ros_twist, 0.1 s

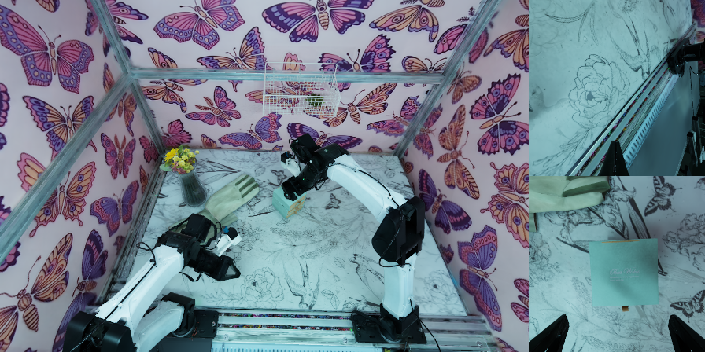R 395 -41 171, 25 21 -94, 63 -78 -1, 95. L 116 150 108, -9 -72 -69, -41 -61 68, 0. Camera -120 68 861, 64 1 -77, 2 -100 1

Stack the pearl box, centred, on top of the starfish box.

right_twist: {linear: {x: 0.011, y: 0.004, z: -0.010}, angular: {x: 0.00, y: 0.00, z: 0.00}}
right_gripper: {position: 0.095}
left_twist: {linear: {x: 0.000, y: 0.000, z: 0.000}, angular: {x: 0.00, y: 0.00, z: 0.00}}
left_gripper: {position: 0.000}
